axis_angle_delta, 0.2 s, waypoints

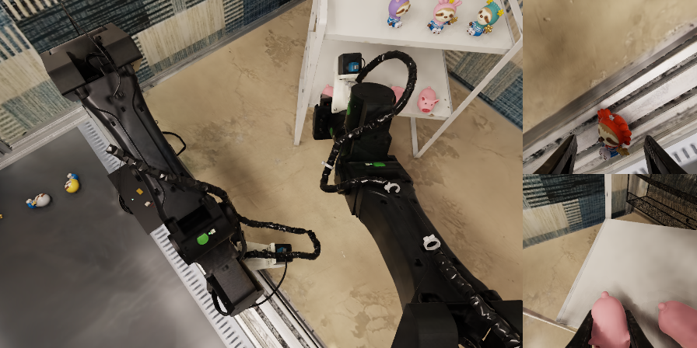R 337 148 179, 50 76 -42, 83 -56 -1, 29. L 10 37 31, 11 -11 -99, -55 -83 3, 60. Camera -22 -80 700, 27 33 -91, 78 -63 0

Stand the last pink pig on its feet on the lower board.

right position: 1.1 0.7 0.4; rotation: 0.74 -0.63 -0.25 2.0; gripper: 2.5
left position: 0.3 -0.5 -0.6; rotation: 0.80 -0.02 0.59 1.6; gripper: 6.1
